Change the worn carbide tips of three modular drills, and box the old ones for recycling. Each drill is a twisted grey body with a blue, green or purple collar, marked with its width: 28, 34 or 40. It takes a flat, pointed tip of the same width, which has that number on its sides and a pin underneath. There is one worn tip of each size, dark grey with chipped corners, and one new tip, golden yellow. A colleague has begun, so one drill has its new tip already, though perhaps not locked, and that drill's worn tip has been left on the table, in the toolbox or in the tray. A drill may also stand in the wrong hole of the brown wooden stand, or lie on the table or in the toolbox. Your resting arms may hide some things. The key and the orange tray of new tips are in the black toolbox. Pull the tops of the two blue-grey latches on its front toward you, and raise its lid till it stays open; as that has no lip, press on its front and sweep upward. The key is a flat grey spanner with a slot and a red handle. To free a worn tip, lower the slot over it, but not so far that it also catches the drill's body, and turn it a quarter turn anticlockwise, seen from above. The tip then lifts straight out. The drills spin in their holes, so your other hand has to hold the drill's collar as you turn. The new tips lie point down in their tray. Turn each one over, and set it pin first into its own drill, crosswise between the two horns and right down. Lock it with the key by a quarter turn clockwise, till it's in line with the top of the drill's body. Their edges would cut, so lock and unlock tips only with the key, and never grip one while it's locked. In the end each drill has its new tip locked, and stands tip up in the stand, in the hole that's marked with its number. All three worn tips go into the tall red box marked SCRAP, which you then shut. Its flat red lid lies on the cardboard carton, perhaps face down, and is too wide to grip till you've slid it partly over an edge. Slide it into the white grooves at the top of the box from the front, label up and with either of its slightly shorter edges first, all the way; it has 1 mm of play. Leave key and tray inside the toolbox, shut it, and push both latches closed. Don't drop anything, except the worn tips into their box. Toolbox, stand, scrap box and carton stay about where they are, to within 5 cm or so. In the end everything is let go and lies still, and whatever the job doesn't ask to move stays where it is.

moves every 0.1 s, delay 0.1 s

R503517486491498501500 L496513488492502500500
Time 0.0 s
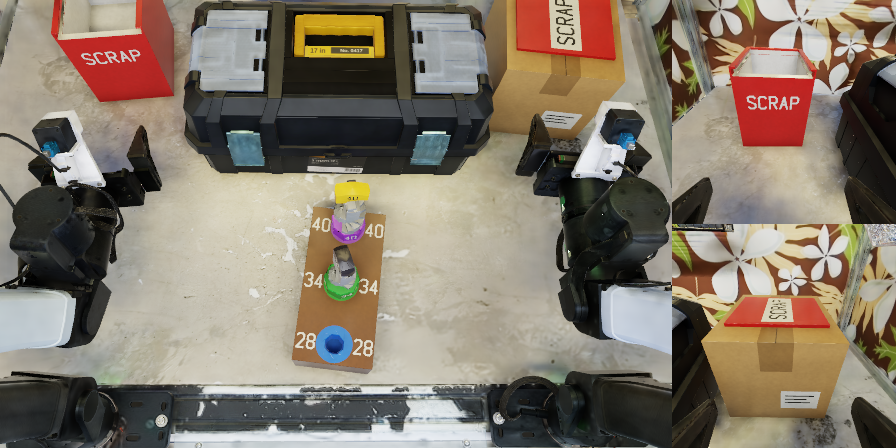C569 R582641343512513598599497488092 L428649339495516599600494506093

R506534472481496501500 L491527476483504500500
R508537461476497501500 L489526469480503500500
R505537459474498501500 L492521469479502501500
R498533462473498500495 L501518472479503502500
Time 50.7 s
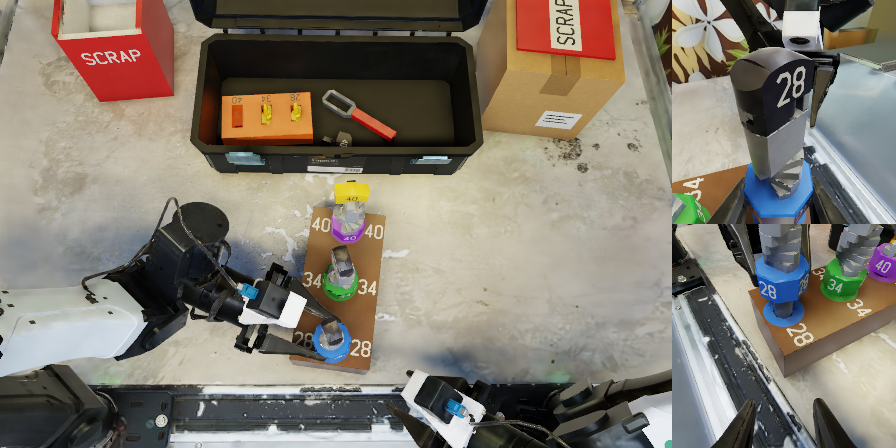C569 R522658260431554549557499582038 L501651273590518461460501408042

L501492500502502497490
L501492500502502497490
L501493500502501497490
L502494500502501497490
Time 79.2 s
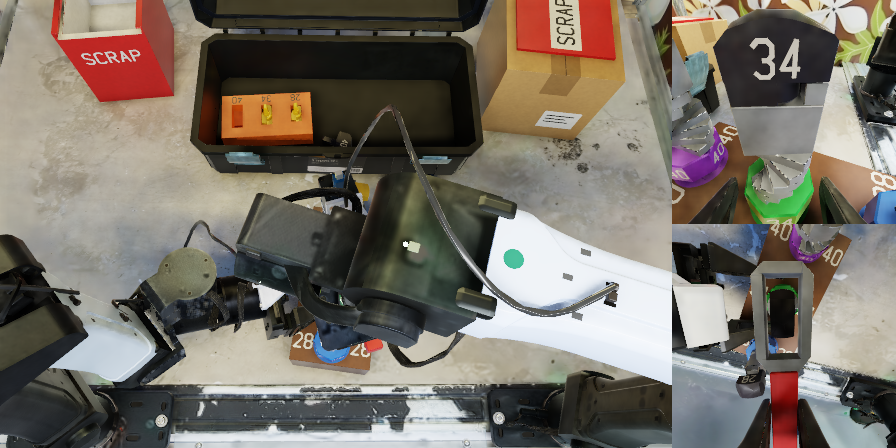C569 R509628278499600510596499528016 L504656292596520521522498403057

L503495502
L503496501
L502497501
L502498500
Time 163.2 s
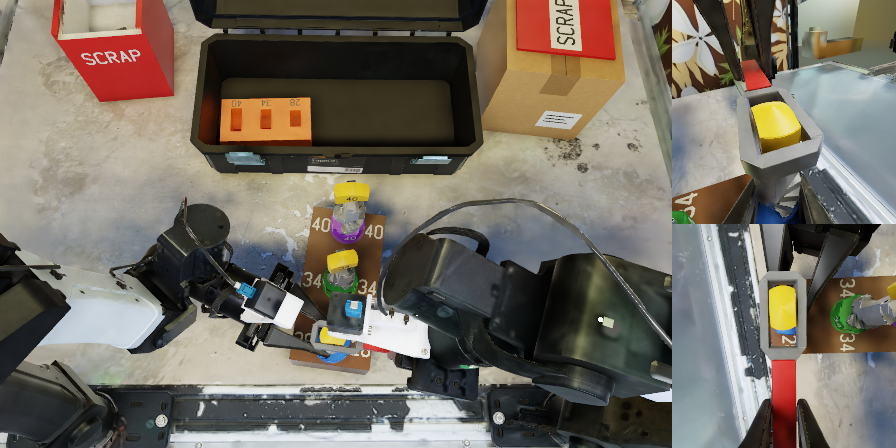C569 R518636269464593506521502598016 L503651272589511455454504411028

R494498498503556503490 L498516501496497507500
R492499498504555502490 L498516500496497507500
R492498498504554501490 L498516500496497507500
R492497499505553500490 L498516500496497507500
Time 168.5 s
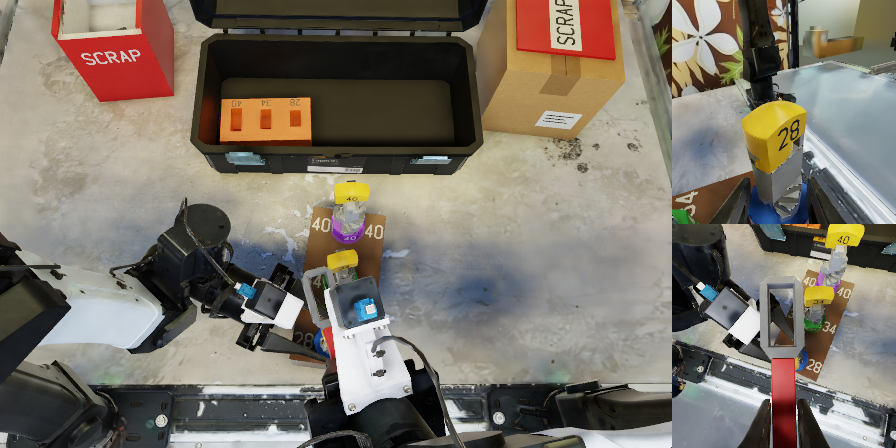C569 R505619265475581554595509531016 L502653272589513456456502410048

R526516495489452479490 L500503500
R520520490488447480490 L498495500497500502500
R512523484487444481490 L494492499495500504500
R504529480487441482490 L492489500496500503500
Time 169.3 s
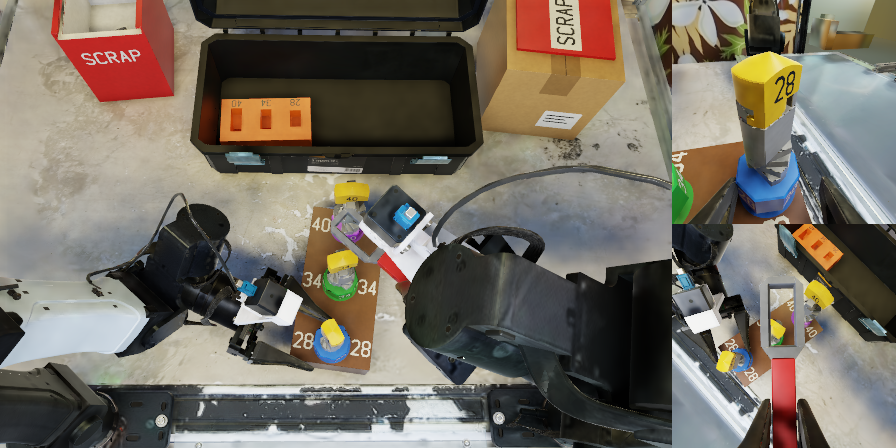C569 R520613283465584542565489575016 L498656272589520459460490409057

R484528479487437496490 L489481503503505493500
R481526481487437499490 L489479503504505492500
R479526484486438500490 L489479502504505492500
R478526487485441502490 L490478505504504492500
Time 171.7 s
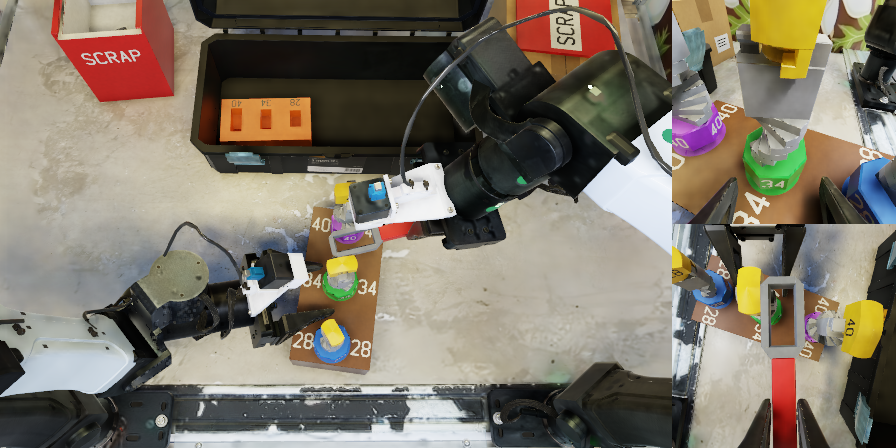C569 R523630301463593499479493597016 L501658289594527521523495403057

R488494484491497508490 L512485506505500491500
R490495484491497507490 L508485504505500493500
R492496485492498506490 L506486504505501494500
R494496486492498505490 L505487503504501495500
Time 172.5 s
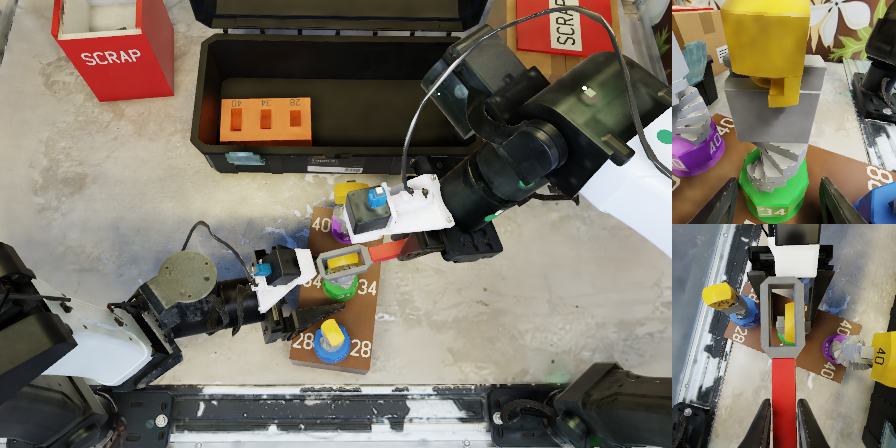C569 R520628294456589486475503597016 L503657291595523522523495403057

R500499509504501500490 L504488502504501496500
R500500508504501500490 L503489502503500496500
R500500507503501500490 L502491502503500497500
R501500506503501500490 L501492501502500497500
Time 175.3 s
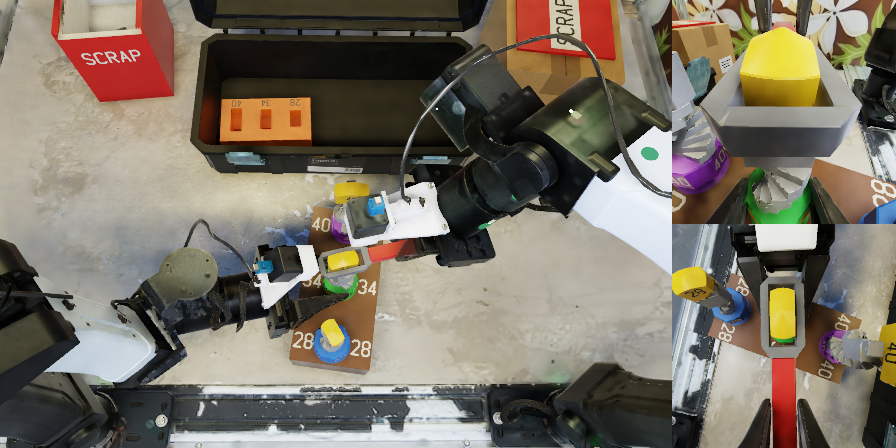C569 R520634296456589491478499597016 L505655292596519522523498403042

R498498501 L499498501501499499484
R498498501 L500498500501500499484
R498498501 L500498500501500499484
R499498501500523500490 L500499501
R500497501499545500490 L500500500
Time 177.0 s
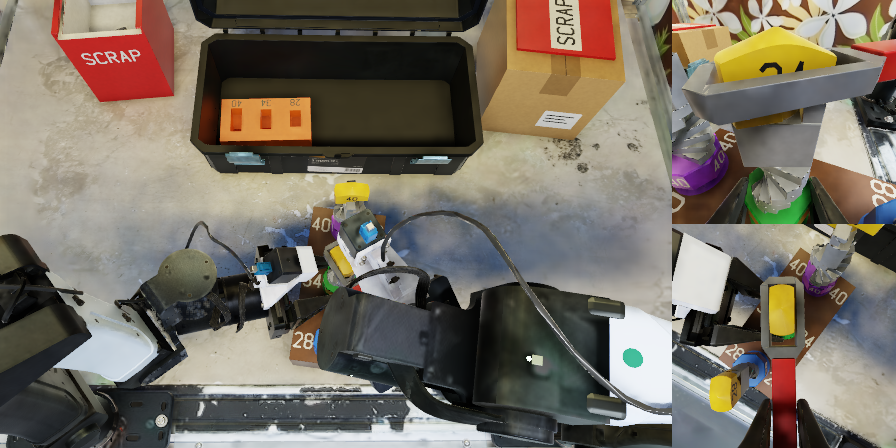C569 R513633278480591536589502545016 L505655292596518522522498403042

R488496501499523496490
R496498501501513498490
R500498501502505500490
R501498502503502499490
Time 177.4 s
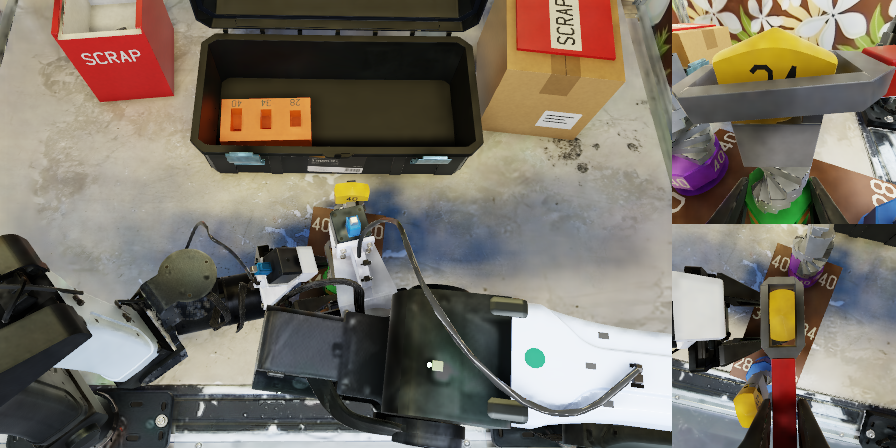C569 R509633277492593537597500523016 L505655292596518522522498403042

R501498503503501499490
R500498503503501499490
R500498503503500499490
R500498503
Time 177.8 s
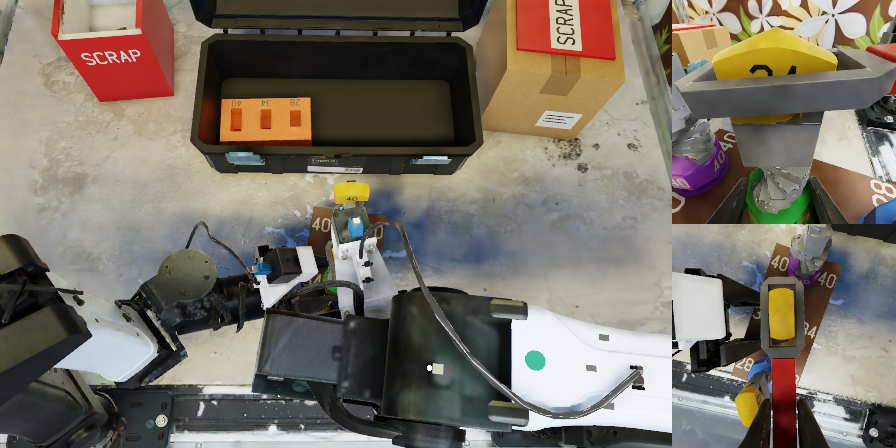C569 R509633277491592537598500522016 L505655292596518522522498403042

R501500502
hold
hold
hold
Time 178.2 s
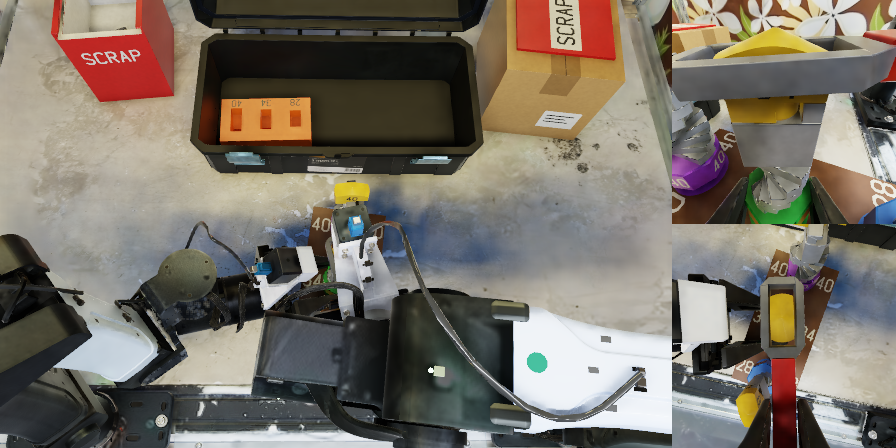C569 R509632278492592539598500522016 L505655292596518522522498403042

hold
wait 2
R498500499500504500490
R495499497500509500490
R496499497500508501490
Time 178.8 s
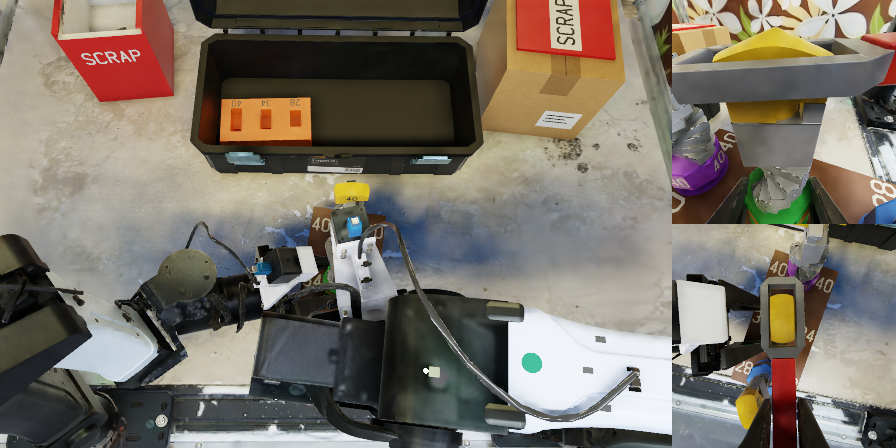C569 R508632278494592540598498519016 L505655292596518522522498403042

R498499498500506501490
R499499499499504503490
R498498499499504503490
R498498499499504503490
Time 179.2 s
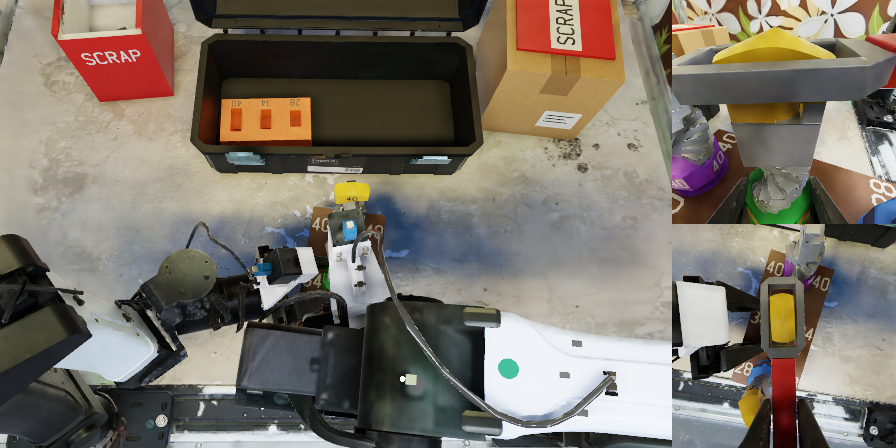C569 R508632277496591540598497518016 L505655292596518521522499402042

R498498499499503503490
R498499499499503503490
R498499500499503503490
R498498500499503503490
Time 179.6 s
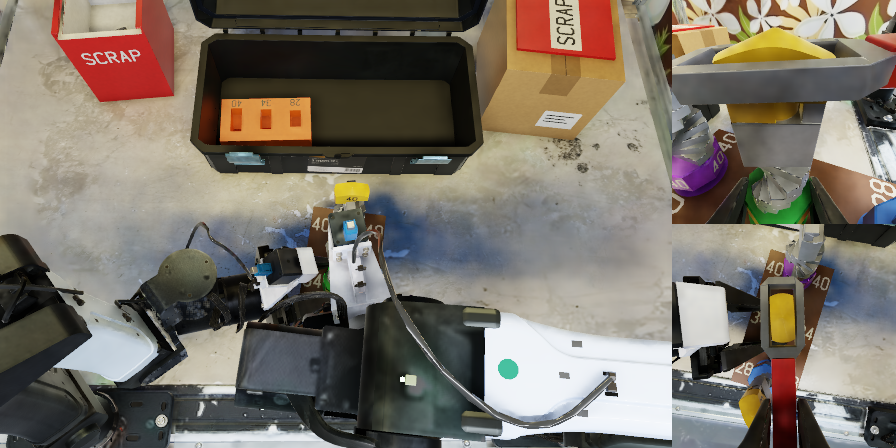C569 R508632277496591540598497517016 L505655292596518521522499402042

R499499500499503502490
R499499499
R499499499
hold
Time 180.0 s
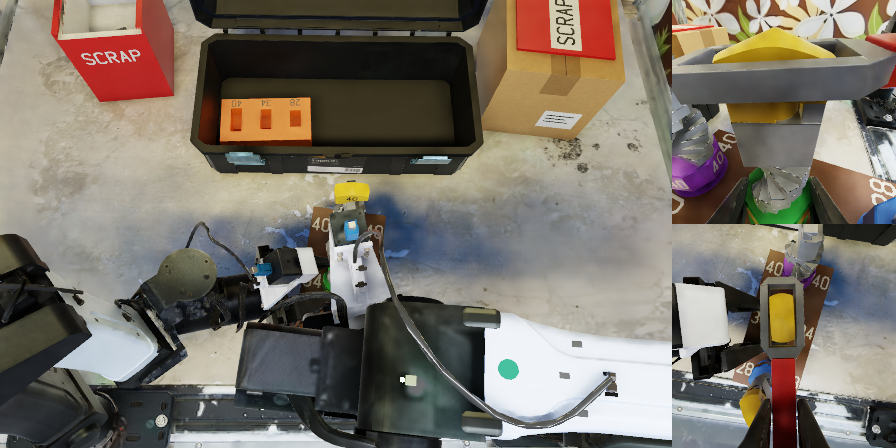C569 R508632277496591540599498516016 L505655292596518521522499402042

R499498499499500502490
R500498499499499501490
R501498499499498501490
R502498498499497501490
R506494498499496499490
R509491497499496498490
R509480498499496498490
R508469498499496498490
R506465486502490500490 L499501501499499500517
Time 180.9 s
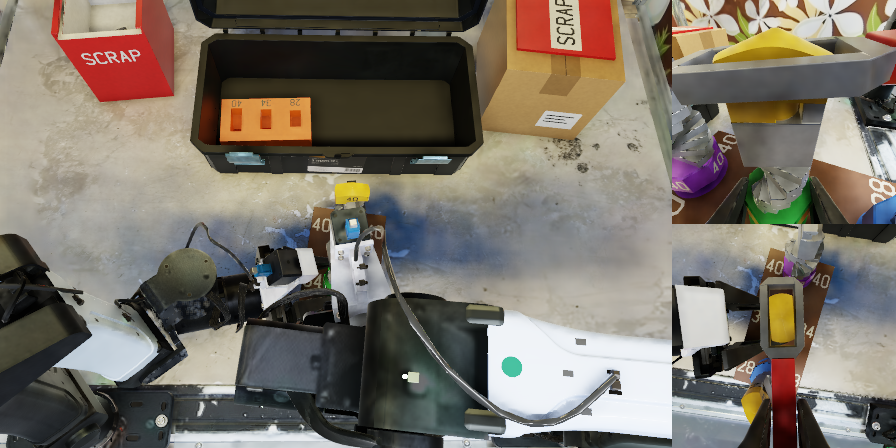C569 R508631277496592538599498516016 L505654291596517520521500402042

R503465475506484503490 L498505502497498502517
R500483466508476503490 L499504501499498502513
R499503465509473500490
R505520474510474497490 L498496497501502501500
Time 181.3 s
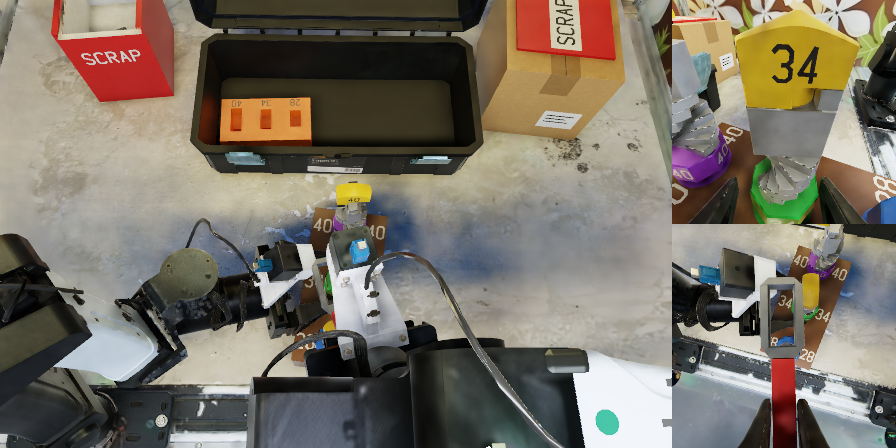C569 R506621266482591537596508526016 L505656292595520523524495403057

R508527480510474496490 L496495494500503502500
R511526493509480495490 L488491490500504502500
R510523501508485494490 L482491486499505501500
R505516506508489494490 L473495482499507502500
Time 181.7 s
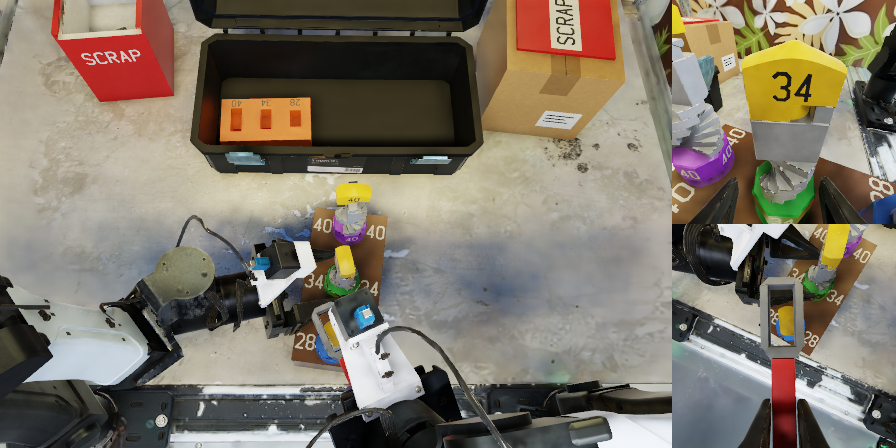C569 R510628259477590536591507541016 L502652292595519523525495403057

R503512506508490494490 L468500478498508503500
R502507505507490495490 L473503476499513503500
R503507505507490494490 L480504474499518503500
R504507505507490494490 L480506468499525502500
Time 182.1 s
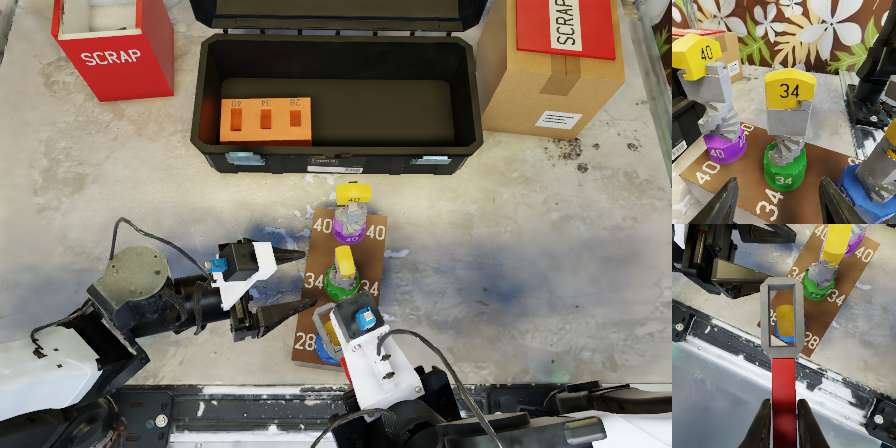C569 R509629259476590537591507541016 L494649290596518521522496403057

R505507505507490494490 L475502462499531501500
R504505504506491494490 L477494458503536496500
R502501503505492496490 L482489455505541493500
R500499502503494498490 L497494460505540493500
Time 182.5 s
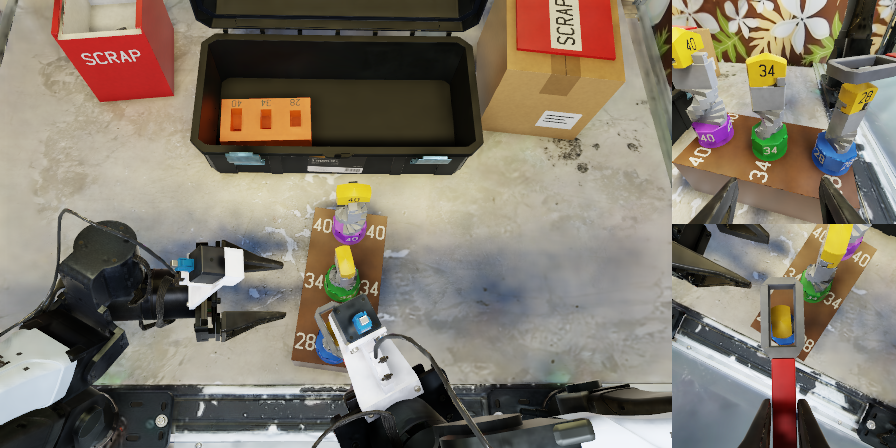C569 R510631260478589539589502545016 L487648286598519502503496400057

R501500501502495498490 L507499467505536494500
R501500500501497499490 L515504474503530495500
L519504478502526495500
L516498484502517494500
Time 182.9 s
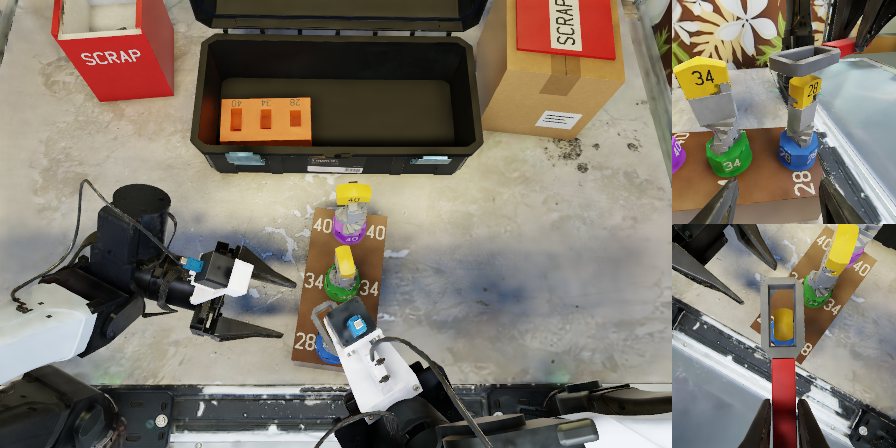C569 R510631260477589541587500549016 L490650280595518473473497404057

L513493489502510494500
L509491490503506494500
L508494490502505495500
L507499490500504497500
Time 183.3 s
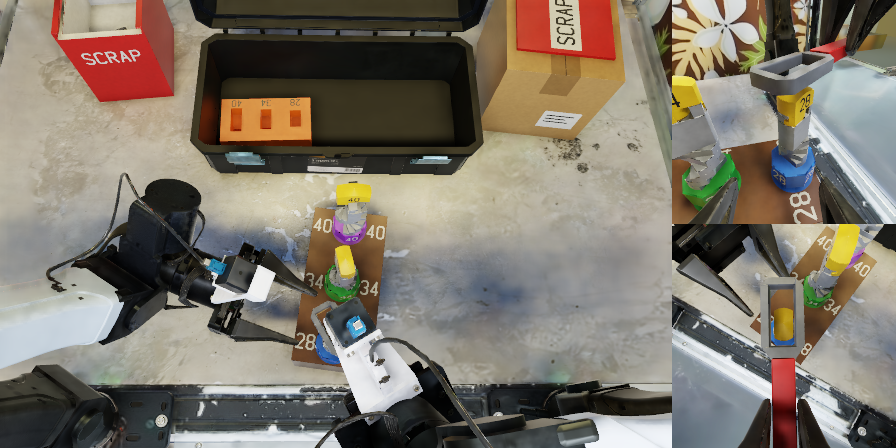C569 R510631260477589541587499550016 L495649278592515465464500407057

L506502490499502498500
L506502491
L507502492
L507501493
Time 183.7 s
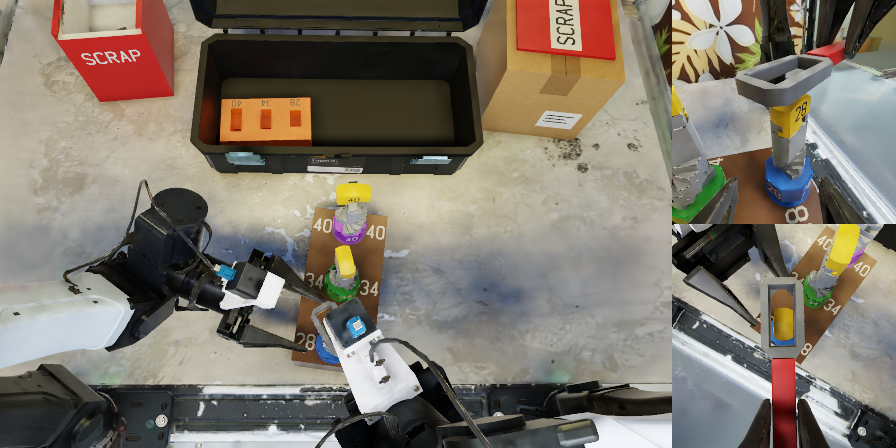C569 R510631260477589541587499550016 L497650277592514463463499407057

L507501493
L507502492502502498500
L507503492502502498500
L506504492502502498500
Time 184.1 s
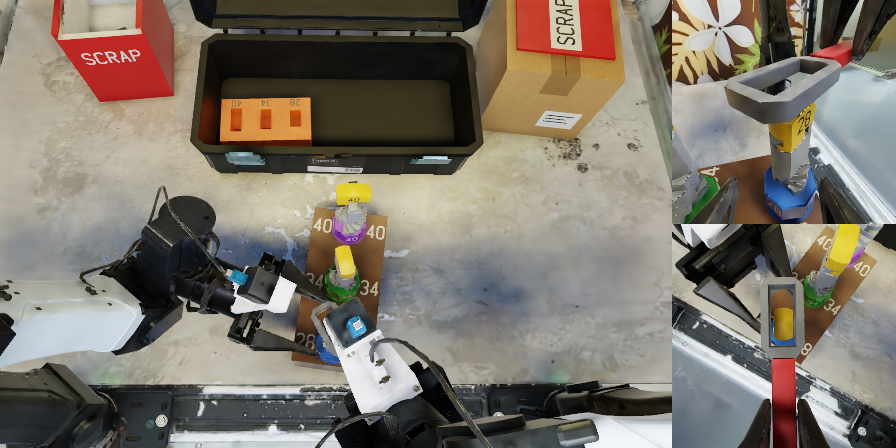C569 R510631260477589541587499550016 L500650276592514463463499407057

L505504492502502498500
L502508493501502499500
L499513493499501501500
L498511493
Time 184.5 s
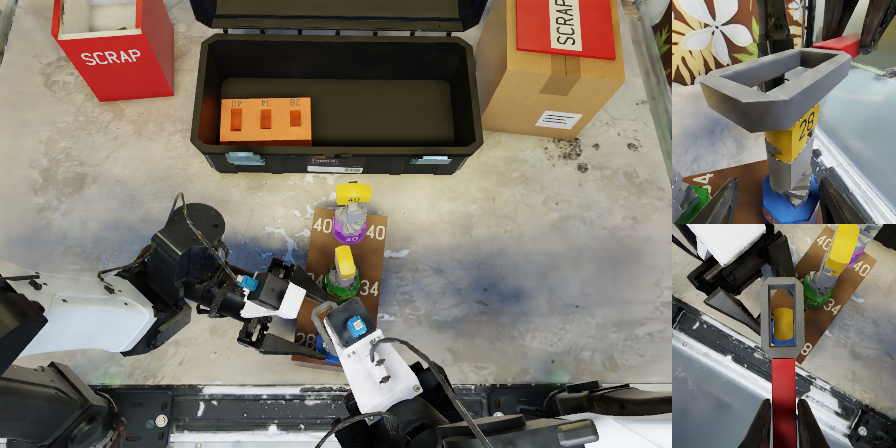C569 R510631260477589541587499549016 L502652275592514462462499408057

L497508493
L497508494
L496508494
L496508494
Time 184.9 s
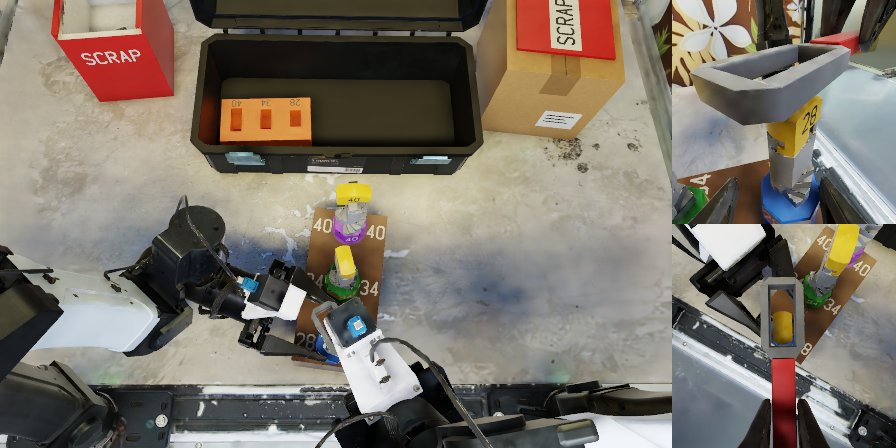C569 R510631260477589541587499549016 L503652274591513462461500408057

L497508494
L497507495
L497507495
L497507495498501502500
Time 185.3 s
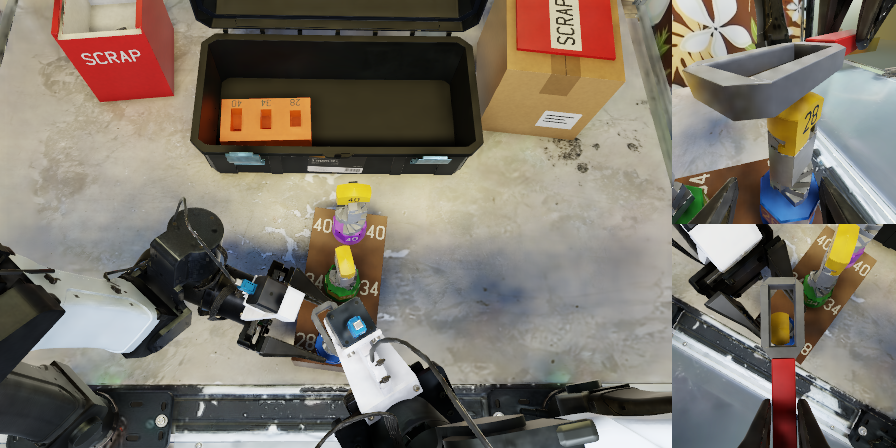C569 R510631260477589541587499549016 L502652274592513462462501408057

L498507496498501502500
L498507496498501503500
hold
L502492503502501497500
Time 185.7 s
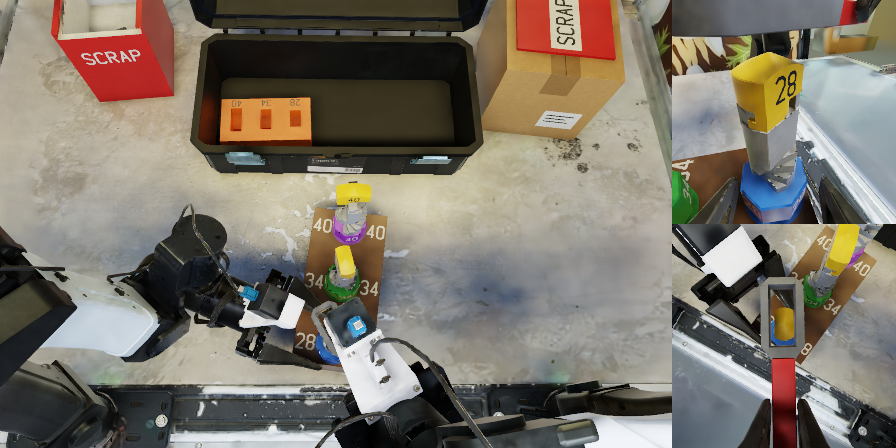C569 R510631260477589541587499549016 L501656272591516461461497408057

L502492503
L503492503
L503492503501500497500
L502493503
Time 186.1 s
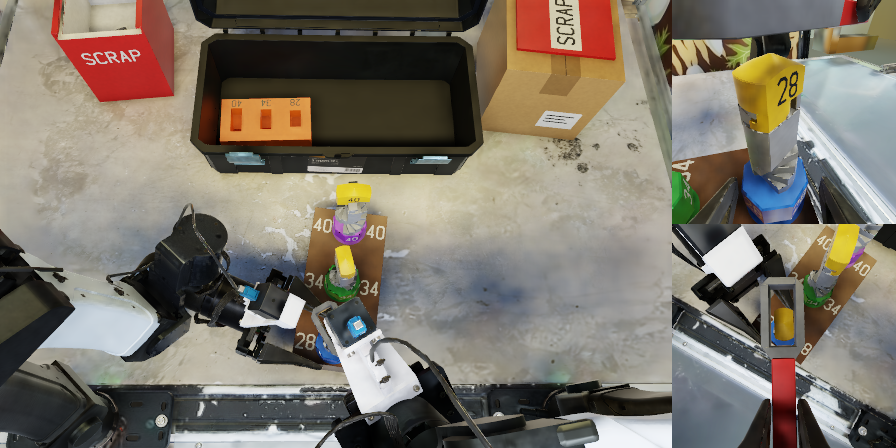C569 R510631260477589541587499549016 L501656273591516461461496408057

L501494502502501498500
L501495501502501498500
L500496499
L499498498
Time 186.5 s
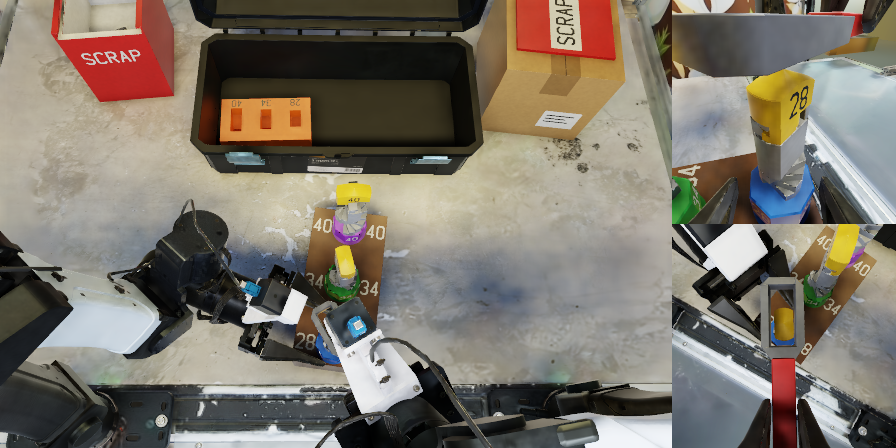C569 R510631260477589541587499549016 L502655273591515461461497408057

L499498498
L499499498
hold
hold
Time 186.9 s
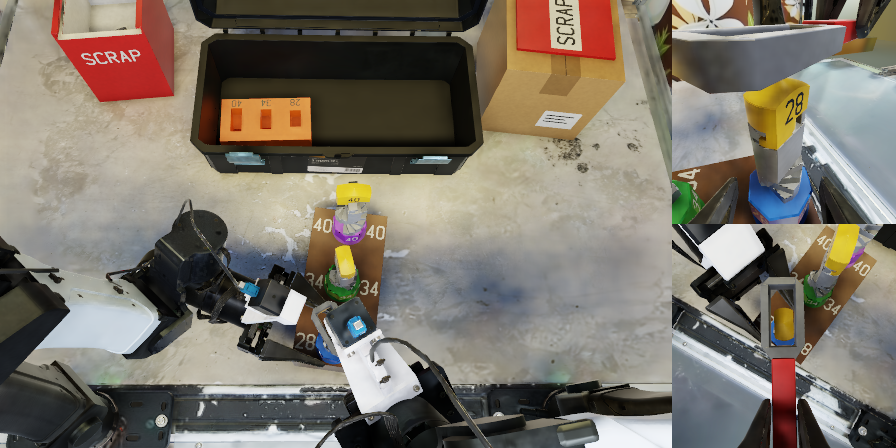C569 R510631260477589541587499549016 L502654273591514461461498408057

hold
R501501499 L501502499
R501502498 L503503499
R501505498 L503502500
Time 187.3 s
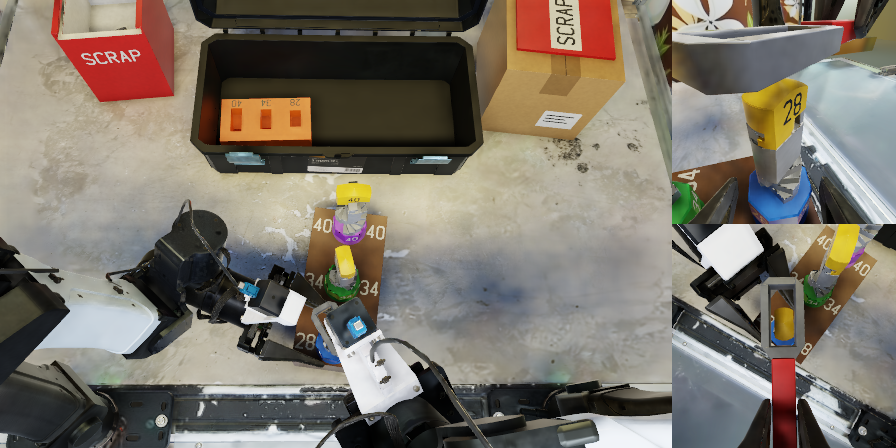C569 R511631260477589541587499550016 L502654273591514461460499408057

R500508499 L502503500
R499510500 L502504501
R499510500 L502504501498498502500
R499509500 L501504501498498502500
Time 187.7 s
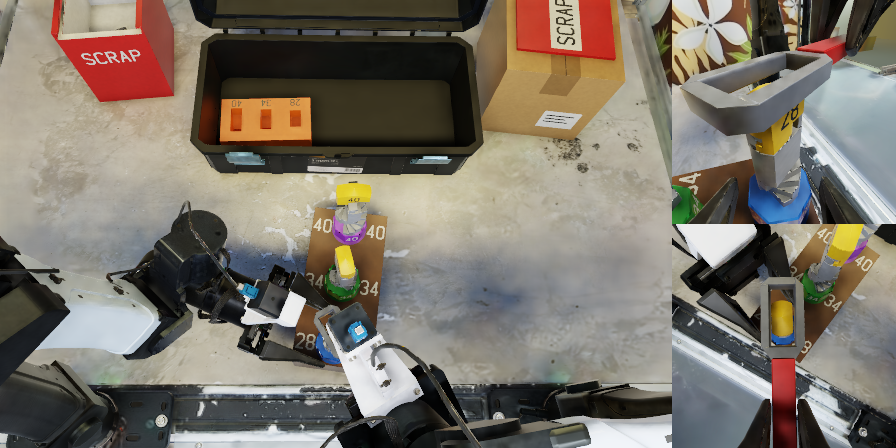C569 R511634260478589541587499550016 L502654273591514460460500408057

R499508500 L501505501498498502500
R499505500 L501505501498498502500
R499502500 L501505501
R498500500 L500503501499499501468
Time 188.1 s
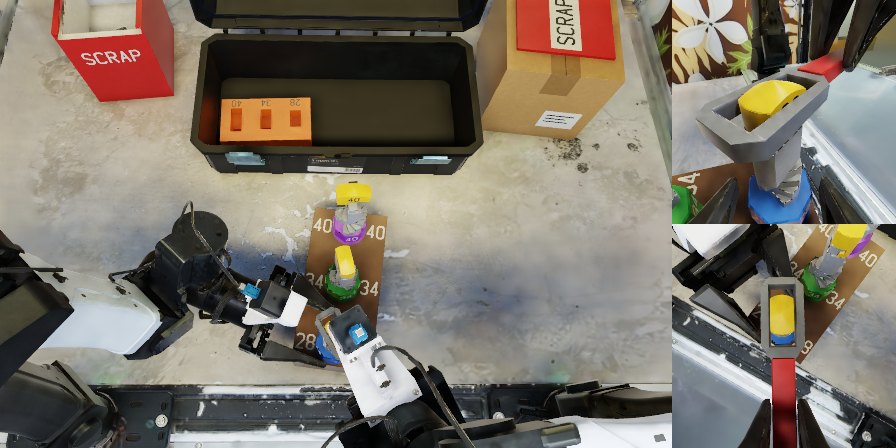C569 R511636260478589541587499550016 L503654273591514461461499408057

L500502501500499501468
L500501501500499500482
L500501501500499500483
L500501501500499500483
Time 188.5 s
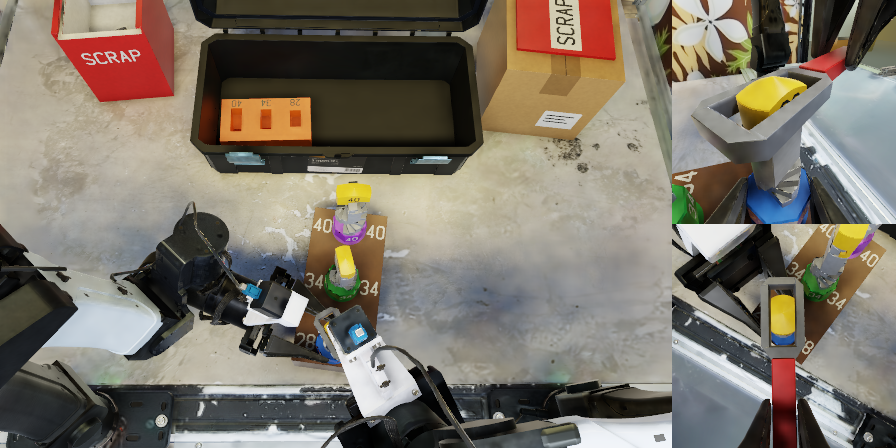C569 R511636260477589540587499550016 L502654273591514461461498408043

hold
R497499499500506500490 L500502501
R494499497500512500490 L500504501
R494498498500511500490 L500504501
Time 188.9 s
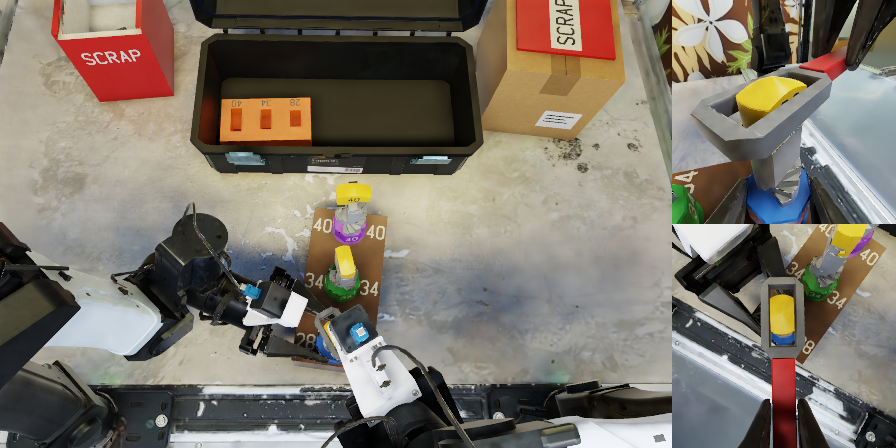C569 R511636259478589541588500547016 L502654273591514461461498408043

R495498500501508500490 L500504501
R497498501500505501490 L500504501
R497498501500505501490 L500504501
R497498501500504501490 L500504501
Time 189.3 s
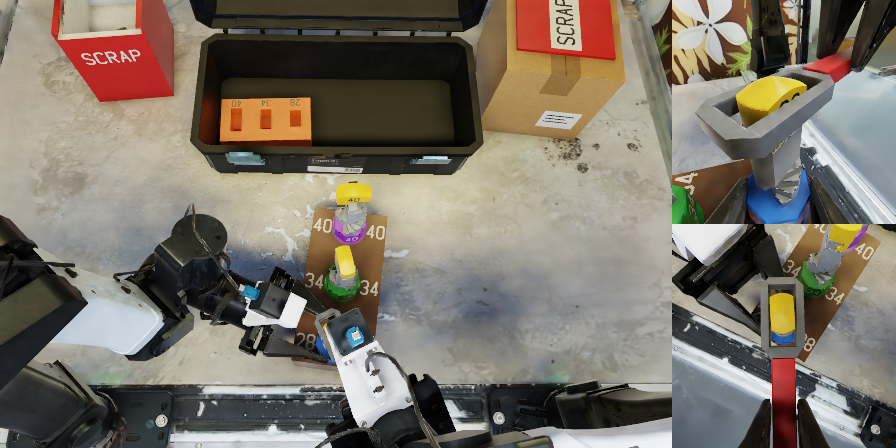C569 R510636259481589542590499543016 L502654272591513460460499408043

R497498501500504501490 L500504501
R498498501500504501490 L500504501
R498498501500504502490 L500503501
R499498501500503502490 L500503501
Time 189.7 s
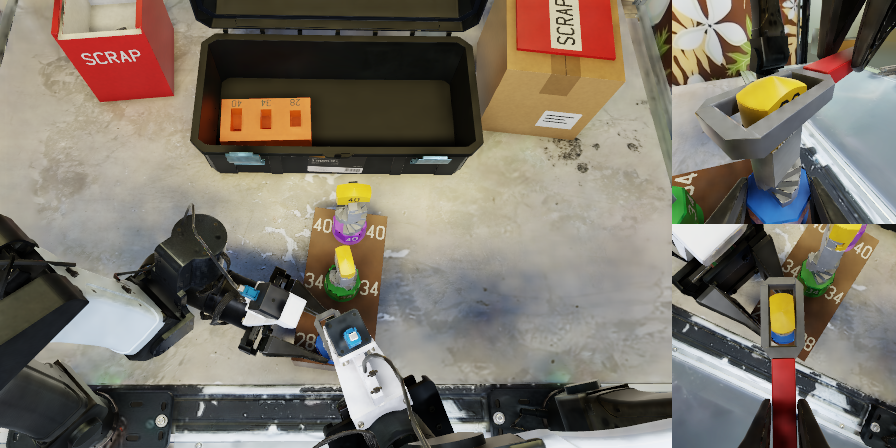C569 R510636259482589542591498542016 L502654272591513460460500408043

R499498501500502502490 L500504501498499503490
R499498501 L500503502498499503490
R499499501 L500503502498499503490
R499498501 L500503502
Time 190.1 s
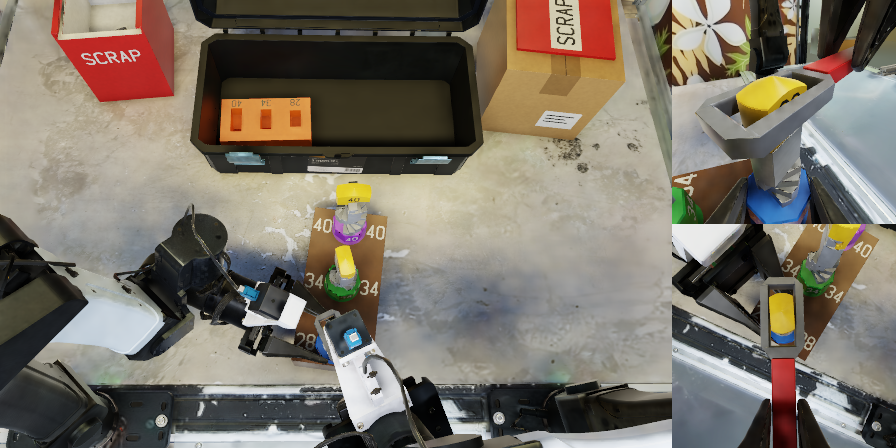C569 R510636258482589542591498541016 L502654272591513460459500409043

R499498501 L500503502498498502490
R499498501 L500503502498498502490
R499499501 L500503502498498502490
R500498502500498501490 L500503502499498502490
